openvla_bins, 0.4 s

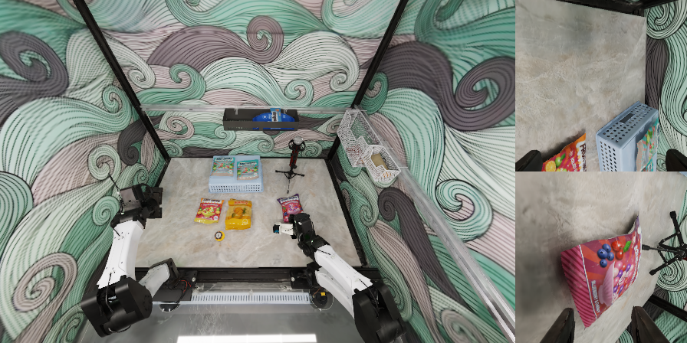R 175 246 873, -13 -16 98, -9 -98 -18, 42. L -453 128 793, -14 -12 98, 9 -99 -10, 87. Camera 894, 1 -64 -77

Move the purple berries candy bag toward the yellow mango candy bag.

142 126 131 125 131 128 116 128 128 128 128 128 128 246
